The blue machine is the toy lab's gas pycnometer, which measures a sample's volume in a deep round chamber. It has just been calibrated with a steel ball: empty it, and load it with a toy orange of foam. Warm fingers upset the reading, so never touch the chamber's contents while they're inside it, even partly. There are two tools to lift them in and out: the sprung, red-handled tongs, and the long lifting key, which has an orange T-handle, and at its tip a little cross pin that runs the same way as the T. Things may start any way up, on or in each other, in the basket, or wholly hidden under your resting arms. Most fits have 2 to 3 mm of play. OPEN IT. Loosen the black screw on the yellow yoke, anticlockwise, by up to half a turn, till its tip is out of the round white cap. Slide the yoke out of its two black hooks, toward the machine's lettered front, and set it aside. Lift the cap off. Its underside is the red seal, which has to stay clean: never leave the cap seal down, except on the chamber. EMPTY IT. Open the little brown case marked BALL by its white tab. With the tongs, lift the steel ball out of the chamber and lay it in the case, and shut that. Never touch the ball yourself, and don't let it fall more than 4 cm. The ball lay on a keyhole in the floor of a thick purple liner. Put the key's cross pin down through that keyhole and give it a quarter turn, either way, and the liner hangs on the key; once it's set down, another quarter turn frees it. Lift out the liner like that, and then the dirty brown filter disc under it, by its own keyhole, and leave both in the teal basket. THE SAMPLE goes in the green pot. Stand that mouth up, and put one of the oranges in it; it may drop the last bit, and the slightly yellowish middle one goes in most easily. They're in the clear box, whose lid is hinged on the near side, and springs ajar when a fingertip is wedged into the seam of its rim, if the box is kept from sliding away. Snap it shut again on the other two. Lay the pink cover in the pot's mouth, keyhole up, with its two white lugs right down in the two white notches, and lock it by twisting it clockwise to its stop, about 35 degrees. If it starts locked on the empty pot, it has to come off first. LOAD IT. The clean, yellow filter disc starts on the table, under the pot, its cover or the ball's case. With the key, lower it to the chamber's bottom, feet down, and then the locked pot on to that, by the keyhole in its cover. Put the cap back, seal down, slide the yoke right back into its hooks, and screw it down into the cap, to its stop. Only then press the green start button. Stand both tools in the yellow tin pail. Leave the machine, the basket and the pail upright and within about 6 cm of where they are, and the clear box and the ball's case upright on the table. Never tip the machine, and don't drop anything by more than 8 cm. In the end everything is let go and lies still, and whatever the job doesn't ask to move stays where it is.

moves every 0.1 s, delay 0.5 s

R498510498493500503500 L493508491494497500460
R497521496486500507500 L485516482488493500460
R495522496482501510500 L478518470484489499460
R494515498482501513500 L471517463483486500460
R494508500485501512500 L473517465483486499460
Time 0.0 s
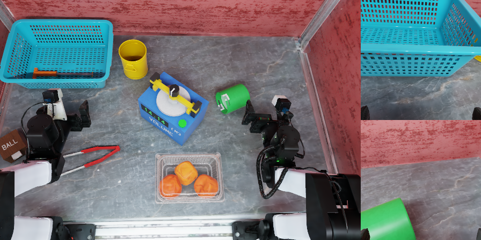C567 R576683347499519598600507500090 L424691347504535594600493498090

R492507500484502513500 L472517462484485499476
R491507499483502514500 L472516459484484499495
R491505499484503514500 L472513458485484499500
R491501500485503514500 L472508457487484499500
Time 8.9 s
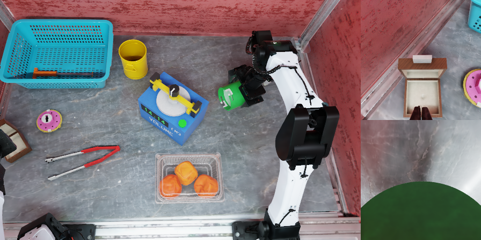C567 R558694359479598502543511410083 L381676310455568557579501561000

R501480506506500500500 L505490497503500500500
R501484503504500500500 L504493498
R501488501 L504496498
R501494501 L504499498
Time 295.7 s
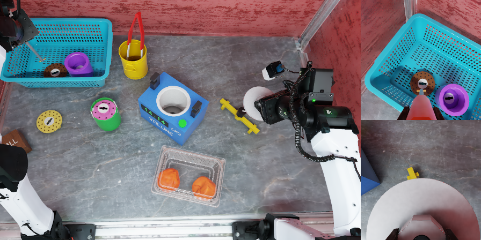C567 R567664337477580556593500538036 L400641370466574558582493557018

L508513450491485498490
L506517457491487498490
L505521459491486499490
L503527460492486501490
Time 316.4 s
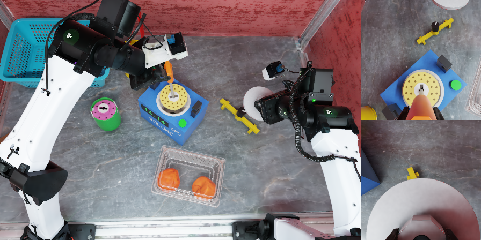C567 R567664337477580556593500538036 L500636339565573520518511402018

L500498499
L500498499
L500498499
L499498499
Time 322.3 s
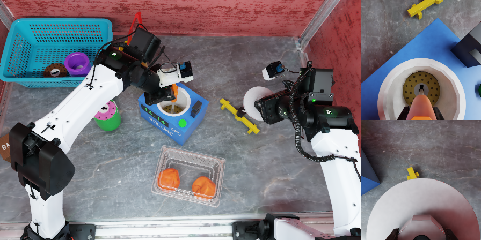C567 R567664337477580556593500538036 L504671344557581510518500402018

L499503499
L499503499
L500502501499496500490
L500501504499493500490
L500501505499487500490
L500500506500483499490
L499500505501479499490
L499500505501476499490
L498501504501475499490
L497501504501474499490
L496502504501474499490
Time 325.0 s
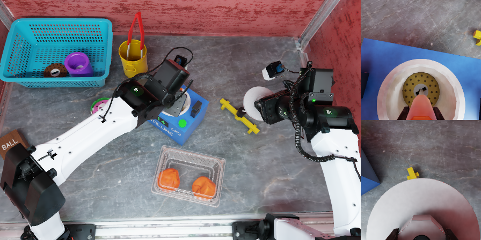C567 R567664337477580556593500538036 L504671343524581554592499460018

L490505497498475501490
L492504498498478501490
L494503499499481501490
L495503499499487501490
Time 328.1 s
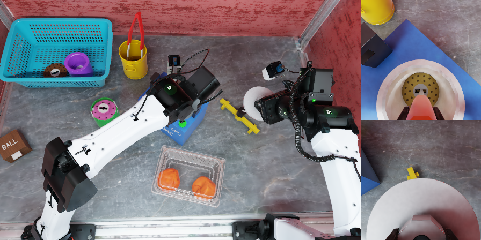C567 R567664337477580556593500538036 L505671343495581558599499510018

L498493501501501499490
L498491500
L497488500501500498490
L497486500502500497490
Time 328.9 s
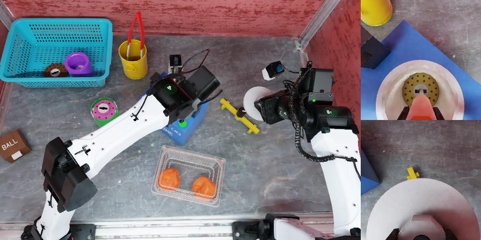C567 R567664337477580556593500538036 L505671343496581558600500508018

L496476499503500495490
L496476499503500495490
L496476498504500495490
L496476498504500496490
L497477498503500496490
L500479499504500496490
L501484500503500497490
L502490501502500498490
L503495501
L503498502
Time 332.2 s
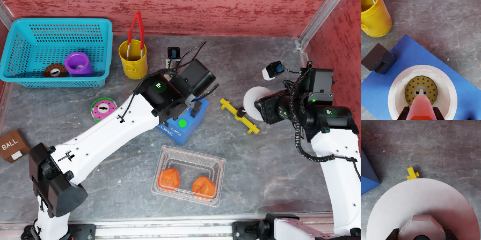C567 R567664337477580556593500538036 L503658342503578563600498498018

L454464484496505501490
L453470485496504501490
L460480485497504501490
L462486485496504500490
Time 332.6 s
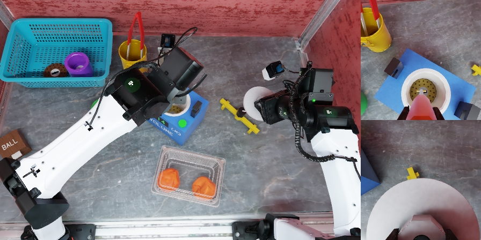C567 R567664337477580556593500538036 L499642340512574566599496486018

L461491485496503500490
L461496486496503501490
L460500485495503501490
L461502486495503500490
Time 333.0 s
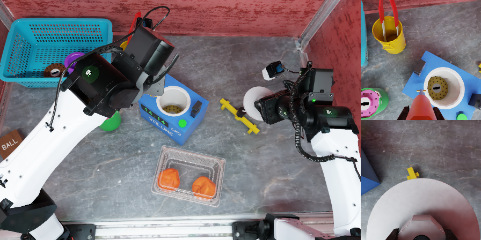C567 R567664337477580556593500538036 L483632338511575565599498486018

L463504486495504500490
L467507487496504500490
L474509487497505499490
L480509489498505498490
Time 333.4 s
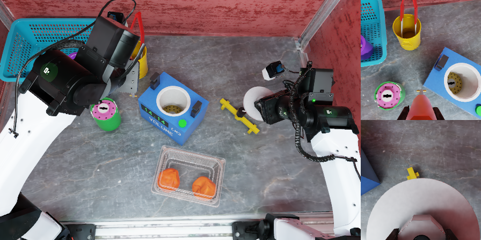C567 R567664337477580556593500538036 L469630337508577563599500488018

L486506492499505497490
L491502494500504497490
L497499495501504497490
L498500495501504497490
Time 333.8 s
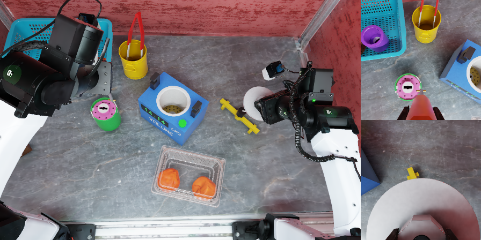C567 R567664337477580556593500538036 L456633334505580559599502489018

L498501495501504496490
L497501495501503496490
L497501495501503496490
L498501495502503497490
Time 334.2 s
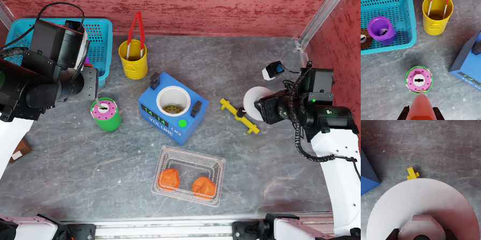C567 R567664337477580556593500538036 L451635333505581558599502489018

L498501495501503497490
L500499496502503496490
L502497497502503496490
L504497496502503496490
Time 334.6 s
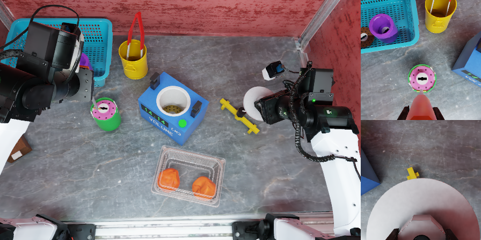C567 R567664337477580556593500538036 L449636333505582557599502488018

L505496496501503496490
L504497496501502496490
L504497496501502497490
L503497497501502497490
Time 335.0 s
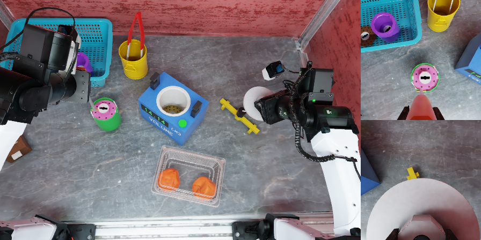C567 R567664337477580556593500538036 L448637333505582557599502488018

L502498498
hold
hold
hold
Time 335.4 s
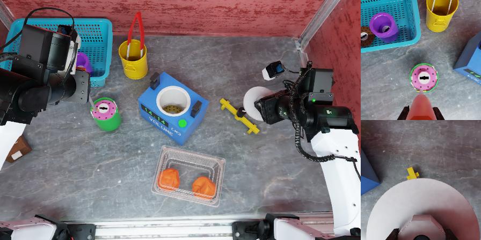C567 R567664337477580556593500538036 L448637332506581558599501487018

hold
hold
L500502506
L501503511501499501490
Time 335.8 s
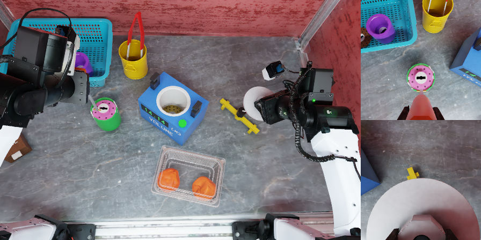C567 R567664337477580556593500538036 L449636332509581558599499486018

L503505519502498501490
L504509525502498501490
L503509523
L501511515503497500490
L500512507505497500490
L498513501504497500490
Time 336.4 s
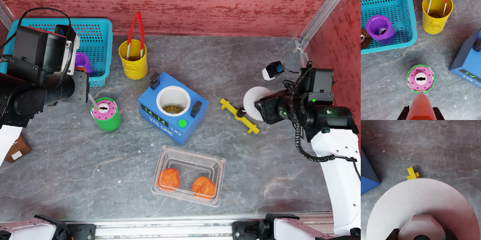C567 R567664337477580556593500538036 L449636334509580559599499486018

L497505500505497500490
L497498501505497499490
L498497502504497499490
L499501503502497500490
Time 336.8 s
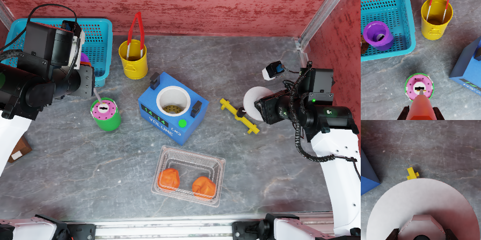C567 R567664337477580556593500538036 L450642337509580559599499487018

L499504503
L499504503500497501490
L499504503499497501490
L499502503499497501490
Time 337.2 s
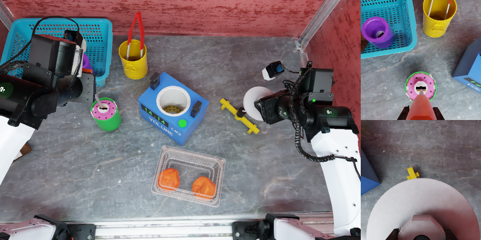C567 R567664337477580556593500538036 L449644337509579561599499487018

L499502503499497501490
L499502503499497501490
L499502503499497501490
L499502503499497501490
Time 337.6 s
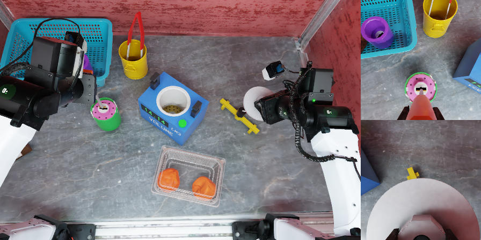C567 R567664337477580556593500538036 L449645337508579561599499487018

L499501503
L500498501
L500496500
L501497499
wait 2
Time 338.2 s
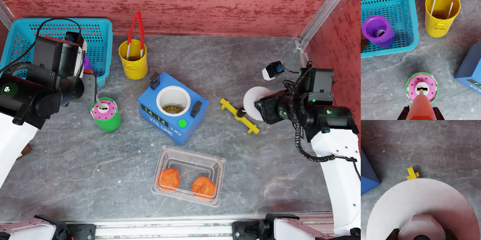C567 R567664337477580556593500538036 L449646338506580560599500489018

hold
hold
hold
hold
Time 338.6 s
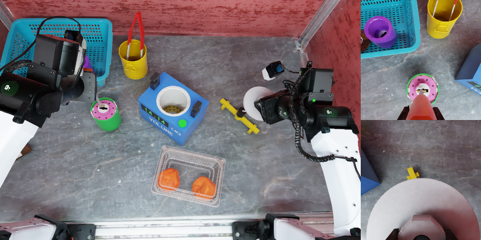C567 R567664337477580556593500538036 L449646338506579561600500490018

L501500500
L502500500
L502500499
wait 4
L500501501
L500502501
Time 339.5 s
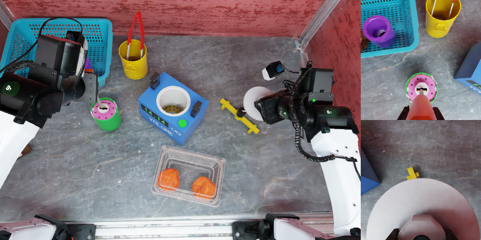C567 R567664337477580556593500538036 L450646338506579561599500489018

L500504502499500500490
L501506503
L501509503498500500490
L501510504497500500490
L502511504497500500490
L502512504497500500490
L501510504497500500490
L502510504
L501510504
L501508503498500500490
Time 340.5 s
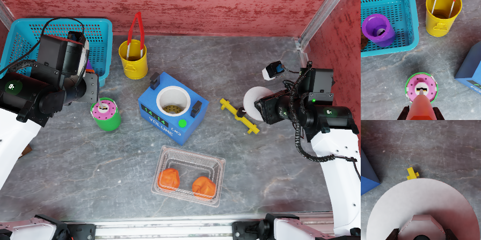C567 R567664337477580556593500538036 L450648339505581559599501490018

L501506502
L501506502
L501505502
L500504501
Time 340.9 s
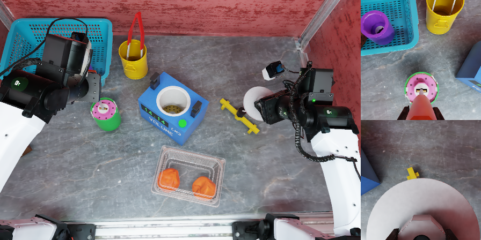C567 R567664337477580556593500538036 L450650339505582557599501490018

L501504501
L500503501
L500503501
L500503500
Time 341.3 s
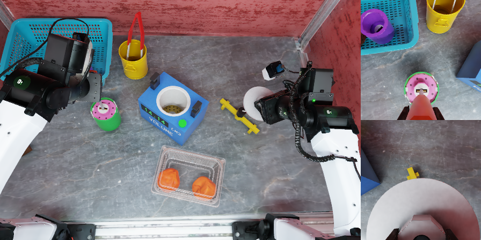C567 R567664337477580556593500538036 L450650340505582557599501490018

L501503500
L501502500
hold
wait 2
L500501500500502500490
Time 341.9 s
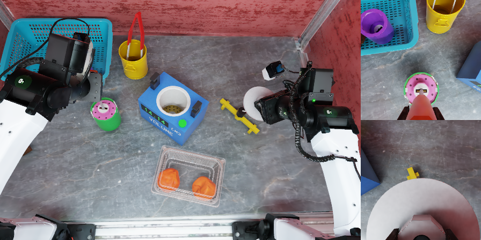C567 R567664337477580556593500538036 L450651340505582557599501490018

L499500500501503500490
L500501499501508500490
L501502498502512500490
L501502496502517500490
L503503495501521501490
L504503496501524501490
L504503495500526502490
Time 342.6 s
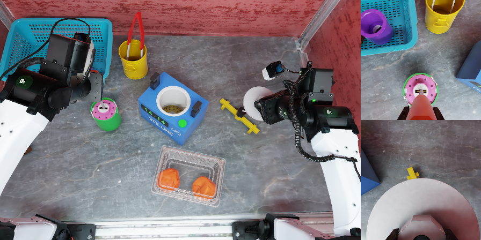C567 R567664337477580556593500538036 L451651340506582557599501488018

L504503495500527502490
L504503495500527502490
L504503494500527502490
L504503494500527502490
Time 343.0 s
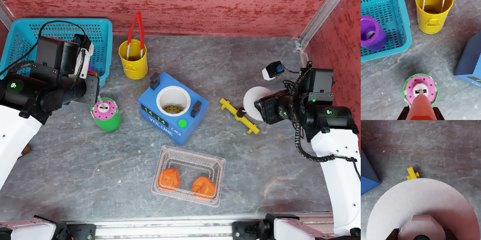C567 R567664337477580556593500538036 L450651340515581557597500474018

L504503495500527502490
L504503495499527502490
L503503494500527502490
L503502493501527502490
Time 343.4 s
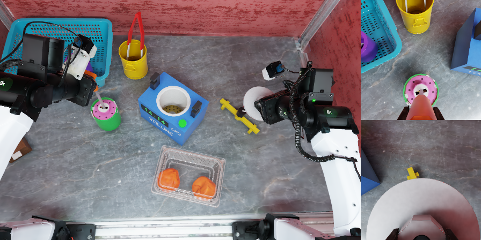C567 R567664337477580556593500538036 L450651340529580553587501451018

L502502491503527502490
L501502490504526502490
L500503489504526501490
L500503488504526502490
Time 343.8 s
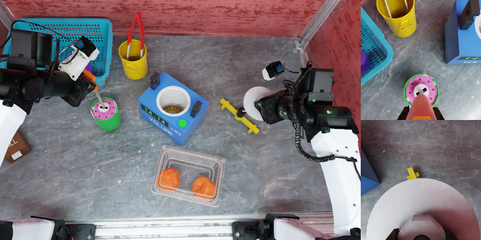C567 R567664337477580556593500538036 L450651340538580547576502435018

L499503488504526502490
L499504487505526502490
L498504486505525503490
L498504486505525503490
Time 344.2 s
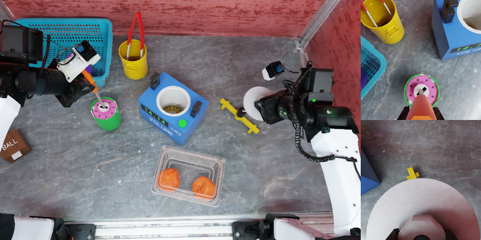C567 R567664337477580556593500538036 L449651339548578540560505420018

L498505487504524503490
L497505488504524503490
L497504489503520503490
L497504491502518503490
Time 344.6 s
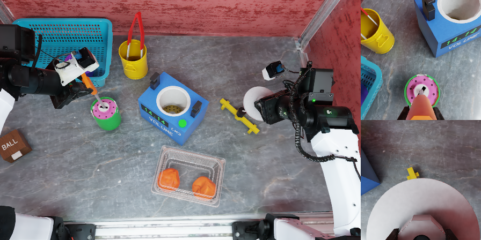C567 R567664337477580556593500538036 L448651337556576533540510409018

L497504492501513502490
L497504493499509502490
L498501493498505501490
L498498494497503501490
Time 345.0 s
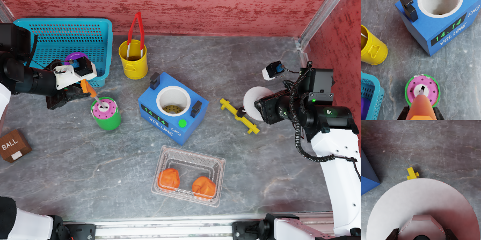C567 R567664337477580556593500538036 L448652335560575526521516404018

L498492495497502501490
L498487495497501501490
L498485495
L499484494500501500490
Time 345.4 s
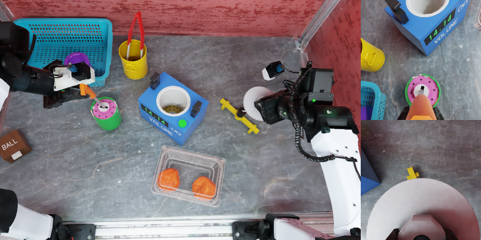C567 R567664337477580556593500538036 L448652334562575522512519402018

L500487494
L501489494
L501489494
L501489495
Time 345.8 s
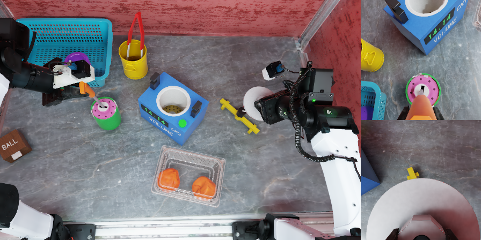C567 R567664337477580556593500538036 L447650335561577520511517402018

L501489495
L501489495
L501491496
L502493497
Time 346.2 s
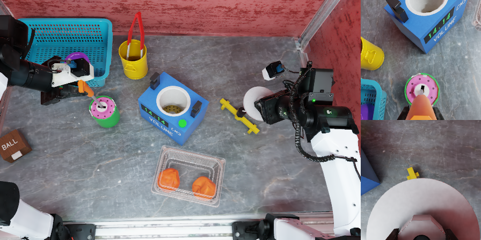C567 R567664337477580556593500538036 L447650335560577520511516402018

L502495497
L502496498
L502497499
L502498500
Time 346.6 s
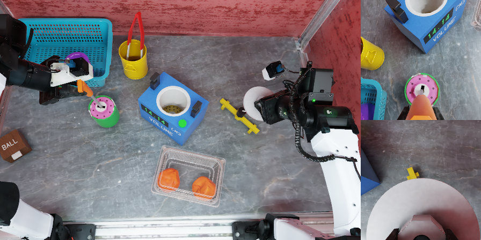C567 R567664337477580556593500538036 L447648334560577520511517402018

L502498500
L501498500
hold
hold
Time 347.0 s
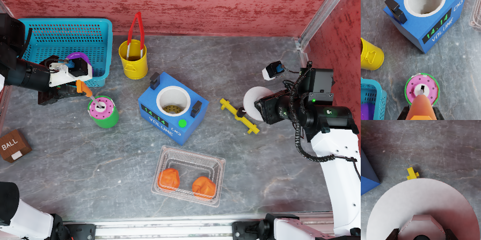C567 R567664337477580556593500538036 L447648334560577519510517402018

hold
hold
hold
hold
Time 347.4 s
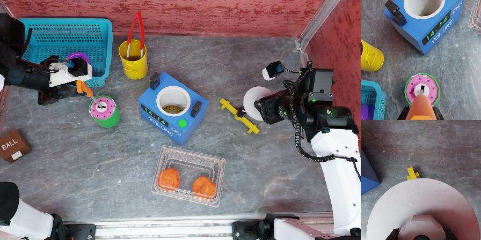C567 R567664337477580556593500538036 L447647334561577519510517402018

hold
L501498500498495499490
L502497502496491499490
L502493503494484498490
L501492505493479498490
L500491506492476498490
L499493506492475499490
L499496506491474500490
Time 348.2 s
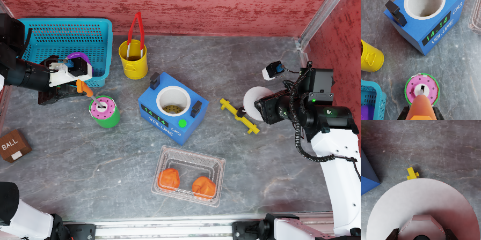C567 R567664337477580556593500538036 L447647334561576520513516402018

L498498507492474501490
L497497507493474502490
L496496508494473502490
L495491507497473501490
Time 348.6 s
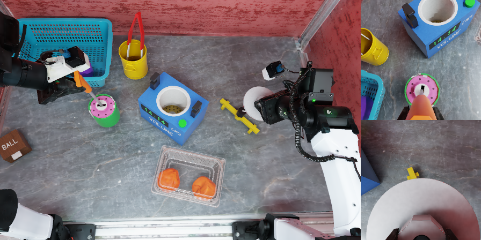C567 R567664337477580556593500538036 L447642334560575528532510406018

L493487505499473500490
L492483503502473500490
L491480502503473500490
L491480503504473499490
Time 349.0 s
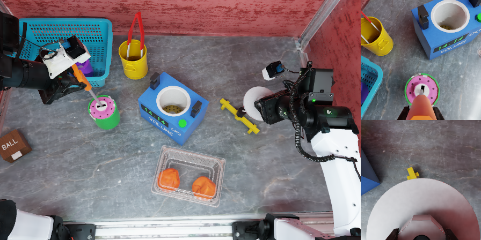C567 R567664337477580556593500538036 L448639334554576535551503414018

L491479504504472499490
L493477504505473498490
L495473503507474497490
L498467502510475496490
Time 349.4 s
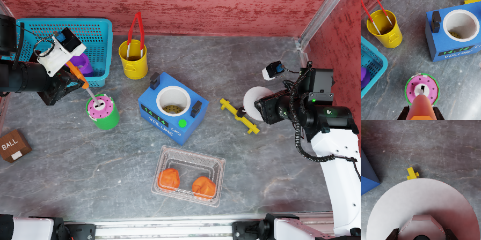C567 R567664337477580556593500538036 L448633332547575546568502427018

L500460502513475495490
L507460503514477494490
L512462506513479494490
L520471510511482494490
